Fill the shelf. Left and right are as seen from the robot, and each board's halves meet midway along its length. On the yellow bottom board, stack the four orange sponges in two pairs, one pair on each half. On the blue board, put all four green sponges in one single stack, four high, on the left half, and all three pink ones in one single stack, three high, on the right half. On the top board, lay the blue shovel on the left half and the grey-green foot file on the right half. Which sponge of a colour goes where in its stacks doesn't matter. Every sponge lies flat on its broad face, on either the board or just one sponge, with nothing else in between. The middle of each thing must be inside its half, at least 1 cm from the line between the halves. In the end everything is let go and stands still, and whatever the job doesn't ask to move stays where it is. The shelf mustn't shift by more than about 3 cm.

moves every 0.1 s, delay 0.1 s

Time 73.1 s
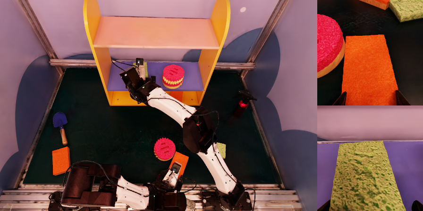C556 R486672405505549587600497496095 L526713302542555572587499450056

R498457453504501504500 L510459508505503491490
R505460457502499502500 L507455520505499489490
R513471464498497499500 L503456530504495488490
R518484473495496496500 L497463534504493490490
R527492482493495494500 L492469537504491492490
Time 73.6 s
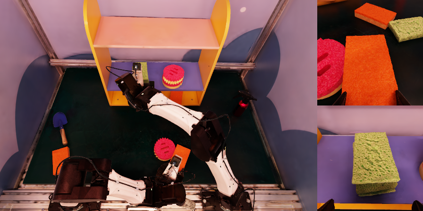C556 R484664391500549587600498501095 L526704309544549575587496451056

R535495487491494493500 L491470536504491492490
R539494491490494493500 L492470535504491491490
R544491492490494494500 L490469537504491490490
R545491490490493495500 L490468538505491490490
R541494487490492495500 L491469534505491490490
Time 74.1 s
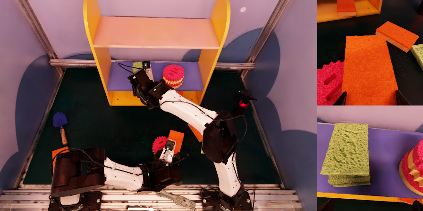C556 R497664390501558582599491506095 L522699324537545582592493462056

R541495485490491495500 L490470535505492490490
R541497483490491495500 L488470535506492490490
R539499482490491496500 L488470533506492490490
R540499480490491496500 L487471534507493490490
R540499478490491497500 L486472533507493491490
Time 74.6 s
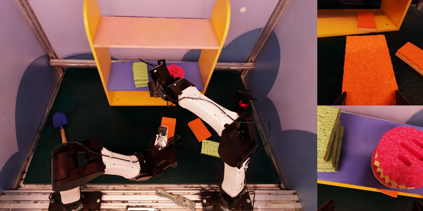C556 R514664389499567574598487514095 L515695339528539588596489474056

R536501477490491497500 L486473531507494491490
R536501474490491498500 L484476531507494493490
R537502472490490499500 L482480531507495494490
R533504471491490499500 L484482527507496495490
R532503471492490500500 L481488527506496497490
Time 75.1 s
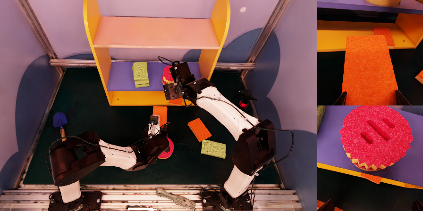C556 R529665384496575567597486522095 L506692352519533592598488484056

R530504470492490500500 L479494526506497499490
R526505471493491501500 L480498524505498500490
R524506471494492501500 L478505523505498502490
R522507472495492502500 L478507521505499502490
R519508473495492502500 L479507519505499502490
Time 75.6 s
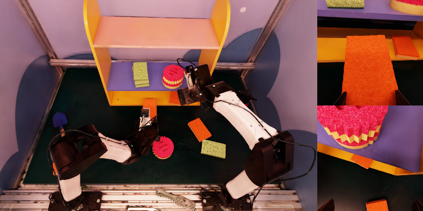C556 R542666377491579561595488529095 L495694362511530595599492491056

R519509474496492503500 L477505522505499501490
R517510474497492503500 L478502525507499500490
R513510477497493503500 L483498522507499499490
R512511479499493503500 L481499522507499499490
R511513479500492504500 L481499523507498499490
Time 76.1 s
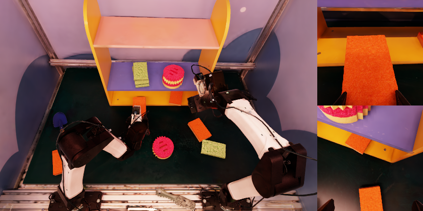C556 R552670371487582556594491534095 L482701371503529596600499497056

R508511481500494503500 L487496518506499498490
R507512482500494504500 L486500516504498499490
R505513484501494504500 L488501513503498499490
R508521481501494504500 L494500510503499499490
R508524481501494504500 L499497507503500498490
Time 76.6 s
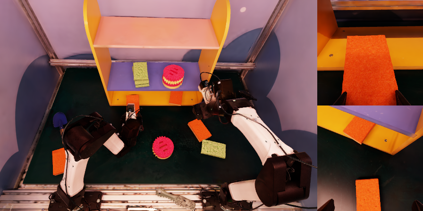C556 R558677365483582554592494538095 L473705377497528596600502502055

R505525484502494504500 L504491505504501497490
R503525487503495504500 L507488505504502496490
R501526488503495504500 L507488505504502496490
R500526489504496503500 L506489504504502496490
R499525489504497503500 L505489504504501497490
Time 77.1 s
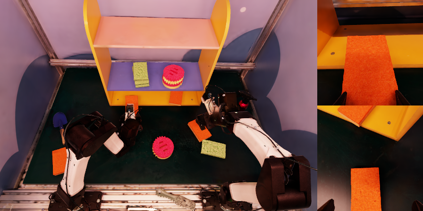C556 R562690360480583552591497541095 L472706377497528596600503502055

R498522490503497503500 L504491504503501498490
R498518491503498502500 L503493503
R497509494503498502500 L502495502
R497509492501498502500 L501497502
R497509490499498502500 L500498501
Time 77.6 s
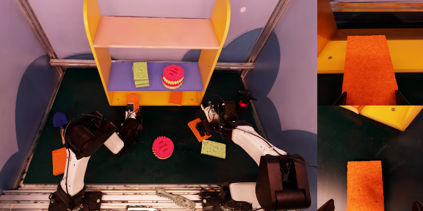C556 R563698357479582553591496541095 L474705378499526597600501501055

R497512487497498502500 L500498501
R497513485496498502500
R497514485496498502500
R497514485496499502500
R497514484495499502500
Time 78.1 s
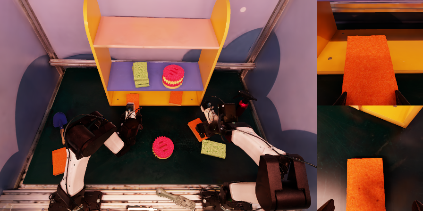C556 R563700356479582553591497542095 L474704378499526597600501501055

R497513486496499502500
R497511487496499502500
R497510488497499502500
R497509489497499502500
R497508489497499502500
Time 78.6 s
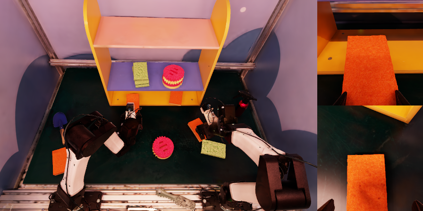C556 R563701355479583552591497542095 L474704378499526597600501501055

R497508489497499502500
R497506491497499502500
R498502495
R499500498
R499500498
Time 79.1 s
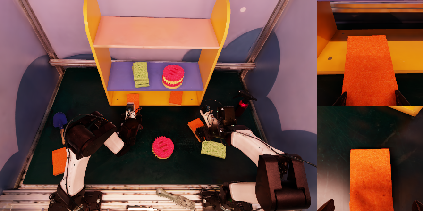C556 R563703353477584549590500543095 L474704378499526597600501501055

R500500498
R500500498
hold
hold
hold
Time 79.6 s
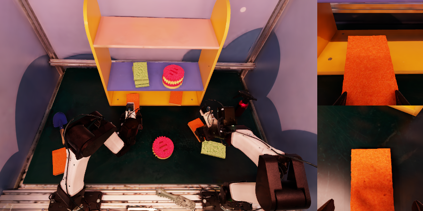C556 R562703353477584549590500543095 L474704378499525597600501501055

hold
hold
hold
R499502505502500500500 L502504506497502501490
R497504510503500500500 L503507513495505502490
R495509518505499500500 L503508523493507502490
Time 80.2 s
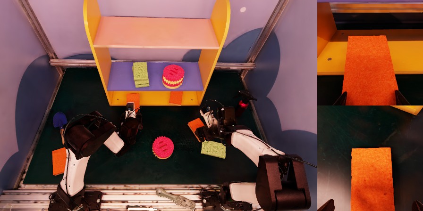C556 R562703352477584549590500543095 L474704379500526597600501500055

R493513525506499500500 L503510527492509502490
R493518521504499500500 L502509530493507502490
R492519516503499500500 L500508530495505502490
R493516511502499500500 L501510527497503501490
R494515508501499499500 L501514523499502501490
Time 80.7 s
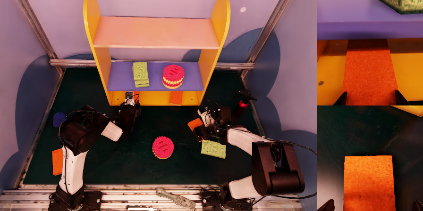C556 R561710357476583550590500543095 L473700393504528596600499496055

R496513505500500499500 L502523515
R496512503499500499500 L502526509498501502490
R498509503 L501525505497501502490
R498507503 L501523503
R499505504501500499480 L501518502
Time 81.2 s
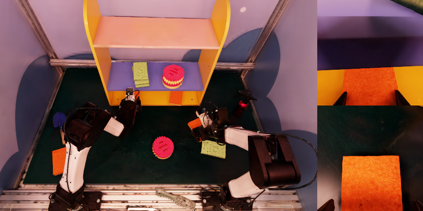C556 R560713357476584548590501544095 L473703399504528596600500496055

R499504504501500499480 L501516501
R499504503501500499460 L501513500
R499504502500500499467 L501512500
R499502501499500499481 L501512500499500500540
R500499499498501499489 L501512500499500500540
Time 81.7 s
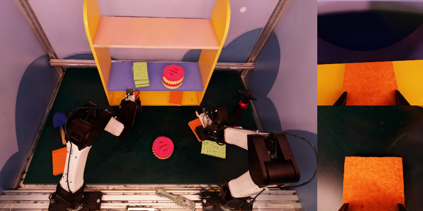C556 R560714358476584549590501544054 L473704399504529596600500496062

R500495503497504498490 L500508493500500500525
R501493506496507498490 L499501485501499499500
R497489519498510498490 L498494475
R495487529500513498490 L494490468501497499500
R489488537502514499490 L497481463502497499500
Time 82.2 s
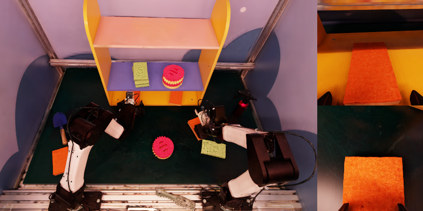C556 R559713360479585548592500539054 L471709395504531595600502495094

R486490540503514500490 L498472462504497497500
R485494536503512501490 L488476466501497498500
R485496533503510501490 L476485471497498500500
R489496526503507501490 L463490482495495500466
R492496522504505500490 L454495489494494501466
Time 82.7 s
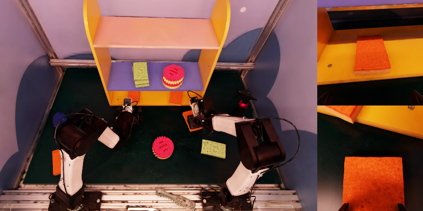C556 R551713371484585550596501529054 L469703382504532595600503495086

R495495517504503500490 L457499493494494501482
R496497513503502500490 L458502490493495501500
R497498511 L460502488493496501500
R498499510 L464501488494497501500
R498498509 L462501488494496501500
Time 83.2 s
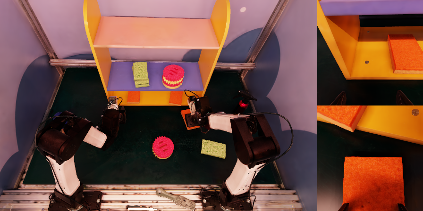C556 R550714374485585551596501526054 L451701381495536593600503505060

R499497507 L462502486494496501500
R499497506 L467504485493497501500
R499497506 L466503483493496501500
R499497506 L466504481493496501500
R499497506 L470505482494497501500
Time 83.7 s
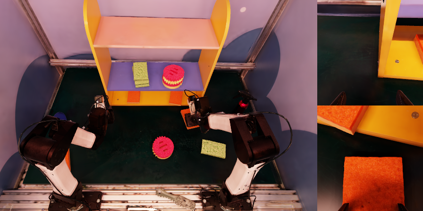C556 R549714374485584552597501526054 L436700379487540591599503512060

R499497505501500499540 L468507480493497500500
R500497504500500499540 L468507478493497500500
R500497503500500500529 L474506479494497500500
R500491503504500501505 L473506477494497499500
R500486503508500502500 L471508475493497499500
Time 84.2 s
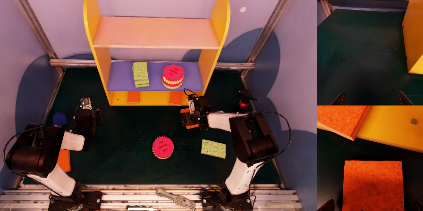C556 R549714376485584553597501526096 L421700374480543588598503520060

R500486502508500502500 L477509477494498499500
R501477501513500503500 L475509474494496499500
R500467503518500505500 L476510472493496498500
R500468503517500504500 L482509475494497498500
R500467503518500505500 L478508473494496498500
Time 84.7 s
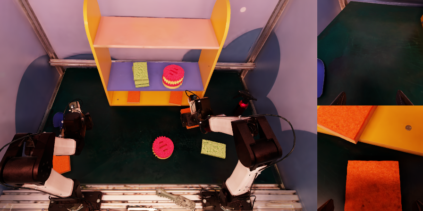C556 R549710376483578560597501526097 L409700367475547584596502527060

R501469500518500505500 L478511470494496498500
R502471494519500505500 L475513463493495497500
R502470495520500505500 L473513461493494497500
R502471497522500506500 L477513462493494496500
R502472498522500506500 L480514462494495496500
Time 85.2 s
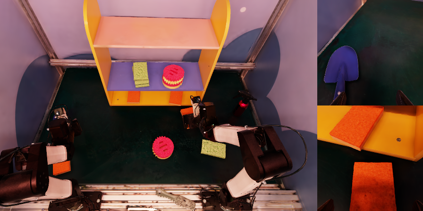C556 R550704373480567572597501526097 L397701357467550580593501537060

R502479497521500505500 L484511467495495497500
R501482498520500505500 L487508472497495498500
R502491497516500504500 L496506482498497499500
R502499497512500503500 L501507488
R502506496507500502500 L505509491497501498500
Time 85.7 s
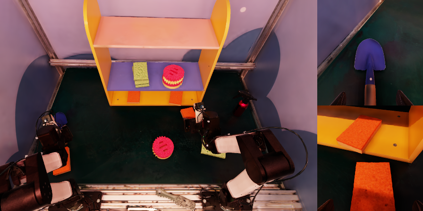C556 R551704370478554581597501526097 L388701348461551576589500546060

R502506496504500501500 L505508492497501499500
R502503496503500501500 L505508492497501499500
R502502496502499500500 L504508492497500499500
R502504495 L504507493
R502506494500500500500 L502504496
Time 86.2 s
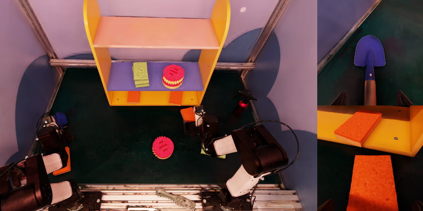C556 R551708368478553582597501526097 L389702347461553576589500545060

R502506494 L501502498
R502506493499500500500
R502505494
R502503495
R502502495
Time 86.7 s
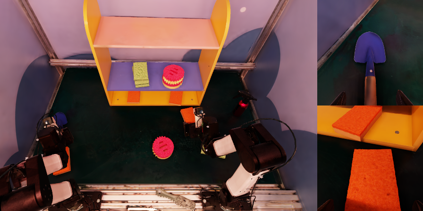C556 R551710367478555580597501526097 L390703346462554575589500545060

R502501496
R502499496
R502499497
R502499497
R501499498
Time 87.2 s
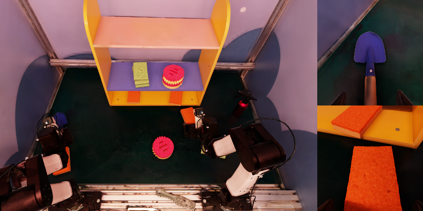C556 R551711366478556580597501526097 L390703346462554575589500545060

R500497499
R500497500
hold
hold
hold
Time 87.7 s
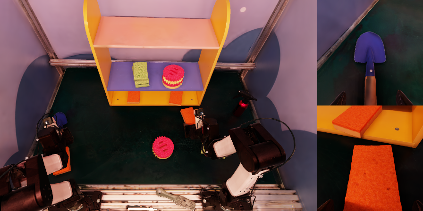C556 R552711366478555581597501526097 L390703346462554575589500545060

hold
R499500501 L499499503502500500500
R499501503502499500500 L497498505
R500503504 L495499509504499501500
R500507503 L493498513505499502500
R500510501499500499500 L492500515506499502500
R500511500 L492499515506499502500
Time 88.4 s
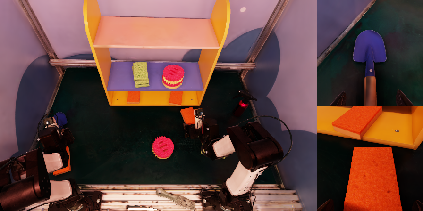C556 R551712367478554582597501526097 L389706347462555575589500545060

R500508500 L492498516507499503500
R501506500 L492498516507499503500
R501503500499500499479 L492499516506499503500
R500503500499500499479 L491499515506498502500
R500503499499499499460 L492500513505498502500
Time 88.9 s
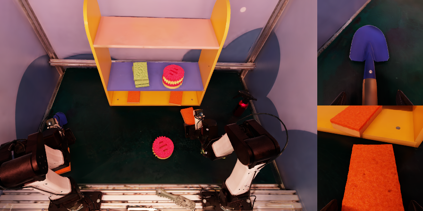C556 R551713367478554581597501526082 L388711349462555575589500545060

R500503499499499499466 L492502512505498502500
R501503498497500499480 L493503510503498501500
R502503496496500498489 L494505508502498501500
R505495498498504498489 L495502506
R507485500501508497489 L495502504
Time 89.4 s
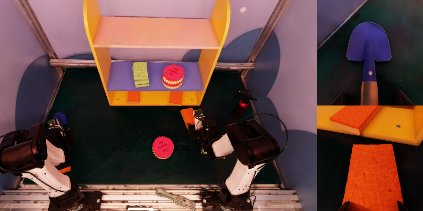C556 R552714366478555581597501526054 L388714351462554575589500545060

R504475501507511498490 L495502503500498500481
R498470501511513499490 L496502502500498500481
R494470501513514500490 L497502503500499499460
R493466505515516501490 L497502503500499499467
R493465509516518502490 L497502502500499499483
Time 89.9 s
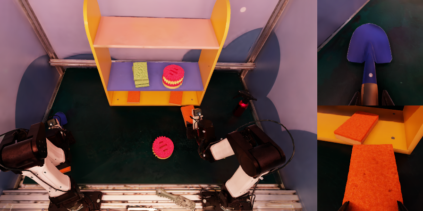C556 R549707366487549586598496518054 L387714351461553575589500545023

R492466511517520503490 L499502501499499499490
R488474514514518503490 L500501499498499499490
R484484516511517502490 L501500497496499498490
R483491519509514502490 L500497498495499498490
R481491521510511504490 L500496498494499498490
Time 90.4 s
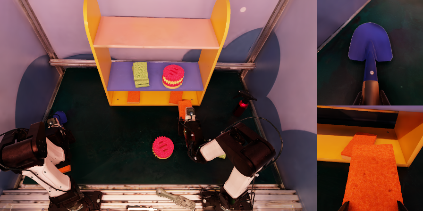C556 R541701368499537593600494504054 L387714352461554575589500546020

R480487525511509506490 L498487506496499500490
R479484528512507508490 L496478513499500501490
R483485524510505507490 L496468520502500503490
R488489518508504505490 L496459525505500504490
R492493512505503504490 L496458525506501504490
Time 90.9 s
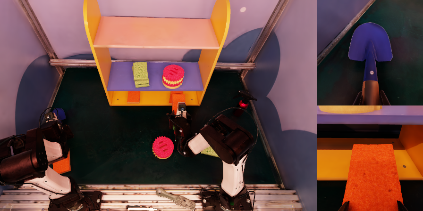C556 R532700377503528596600498498054 L386708356462556573589501546020

R494494508503503503490 L497456524507500504490
R495494505503503502490 L497455523507500504490
R497494504502503502490 L499454522508501505490
R498496503502502502490 L500450522509501505490
R499496503502502502490 L501447521509501505490
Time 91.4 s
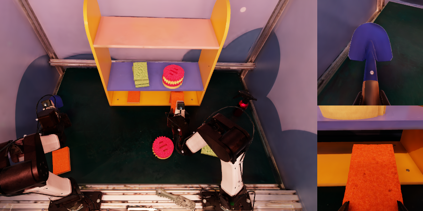C556 R531699379503526596600499497054 L385695365461551577589501545020

R499496503502502502490 L502447521509501505490
R499496503502502501490 L503444520510501505490
R499497502 L504443517510501505490
L505443515510501504490
L506440514510501504490
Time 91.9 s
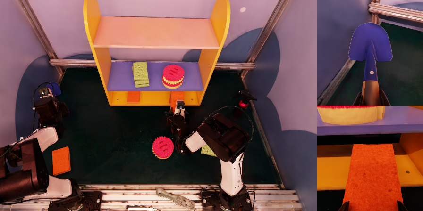C556 R531698380505525597600500495054 L386681373461544581590501543020

L507438514510501504490
L508439512510501504490
L510439509511501504490
L511438507511501504490
L511438506511502504490
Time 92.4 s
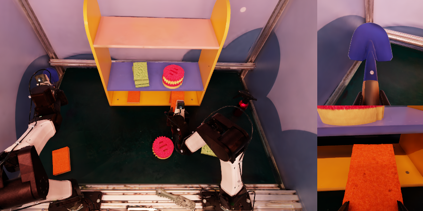C556 R531698380505524597600500495054 L389664378462537585591500540020

L512435505512502504490
L513434503512502503490
L514436501512502503490
L515435500512502503490
L516435498512503503490
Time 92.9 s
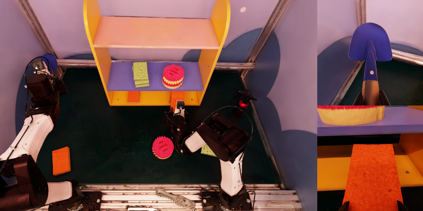C556 R531698380505524597600500495054 L394648382465529589593499537020

L516437497511503503490
L518436495512503503490
L519435493512503503490
L518438492512503502490
L519437491512504502490
